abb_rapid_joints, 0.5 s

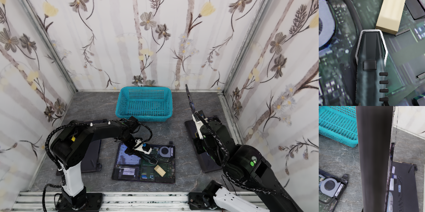R joints 42 43 68 -66 26 5, 196 -227 327, 79 13 -60, 31 -92 22, 10. L joints -34 110 63 -38 38 80, 222 27 35, -30 -53 -79, -88 47 2, 24. Camera -131 -60 885, 64 -1 -77, 0 -100 1
T_ROB_R: MoveAbsJ [41.7,43.2,68.3,-65.6,26.3,4.8], vmax, fine, tool0;
T_ROB_R: g_MoveTo 9.6;
T_ROB_L: MoveAbsJ [-34.1,110.2,63.5,-37.7,38.2,79.8], vmax, fine, tool0;
T_ROB_L: g_MoveTo 24.0;

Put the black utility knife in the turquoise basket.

T_ROB_R: g_MoveTo 0.0;
T_ROB_L: MoveAbsJ [-33.9,105.4,68.1,-46.4,38.6,80.0], vmax, fine, tool0;
T_ROB_L: g_MoveTo 6.4;
